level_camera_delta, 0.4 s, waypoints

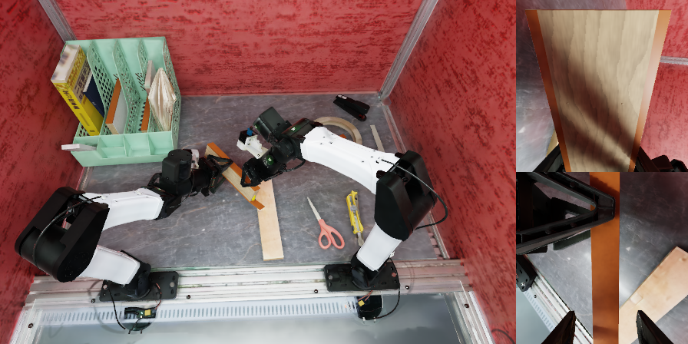R -11 695 412, -51 86 -2, 68 42 61, 50. L -88 725 466, 67 43 60, 30 -90 30, 52. Camera 848, 1 85 53, 100 -1 0

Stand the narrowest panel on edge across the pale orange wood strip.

R488516502501500501499 L500500500500500500459
